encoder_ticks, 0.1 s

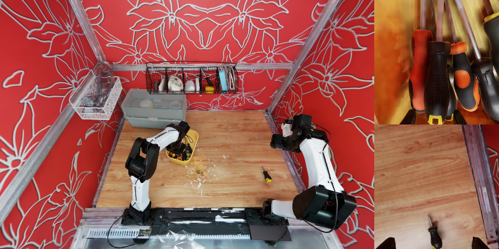R joints -16 77 75 -63 -2 -3, 292 -394 214, 40 -11 -91, -24 -97 1, 70. L joints -27 113 82 -58 -10 -6, 343 163 58, 10 14 -99, -36 -92 -17, 36. Camera -124 78 890, 64 1 -77, 0 -100 -1
1867,2920,2897,1327,2026,2014,70,1744,3329,2984,1391,1939,1981,36

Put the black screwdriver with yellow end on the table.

1867,2920,2897,1327,2026,2014,70,1746,3347,2963,1448,1940,1977,36
